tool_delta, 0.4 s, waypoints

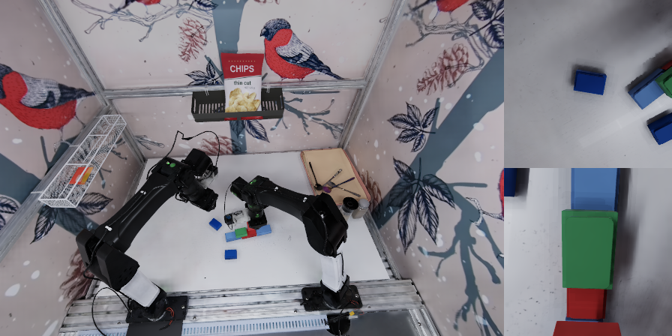R 4 786 388, 0 100 -1, -22 1 98, 31. L -183 650 406, 11 97 21, 89 0 -46, 73. Camera 871, -1 75 66, 100 2 0

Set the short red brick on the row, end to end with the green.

R500500514499500500489 L500500500500500500501
